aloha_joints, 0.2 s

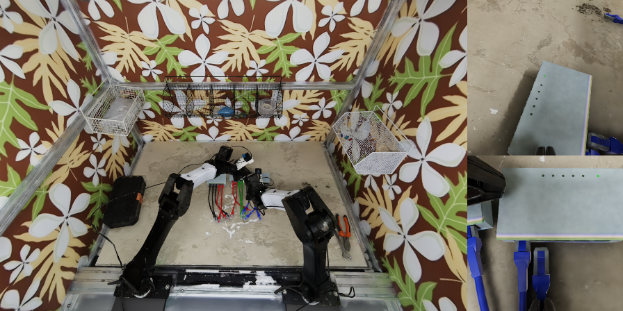R joints 30 112 59 -2 21 26, 414 -128 23, 63 -4 -78, -5 -100 1, 6. L joints -28 152 121 -12 44 24, 500 -97 45, 10 -86 -50, -97 -20 15, 0. Camera -97 -48 886, 65 4 -76, 4 -100 -2
[-0.489, 2.652, 2.120, -0.209, 0.776, 0.425, 0.00, 0.517, 1.956, 1.030, -0.034, 0.375, 0.458, 0.06]

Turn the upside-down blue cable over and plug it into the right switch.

[-0.489, 2.652, 2.120, -0.209, 0.778, 0.425, 0.00, 0.509, 1.960, 1.035, -0.034, 0.370, 0.454, 0.00]
